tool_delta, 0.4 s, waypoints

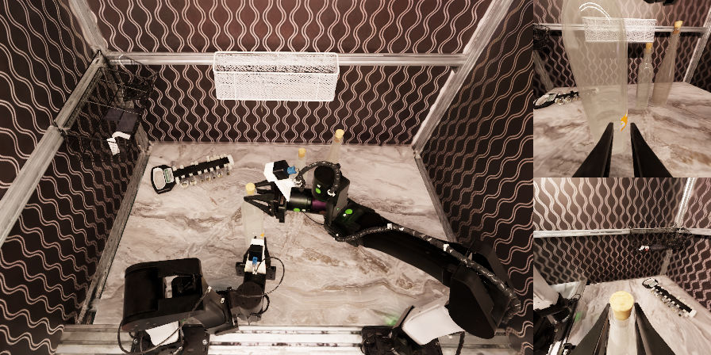R -35 561 389, -98 5 18, 18 2 98, 29. L -15 730 344, 12 0 99, 99 0 -12, 24. Camera 892, 0 79 62, 100 0 0

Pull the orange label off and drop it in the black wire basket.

R500500500500500500471 L500500500500500500476
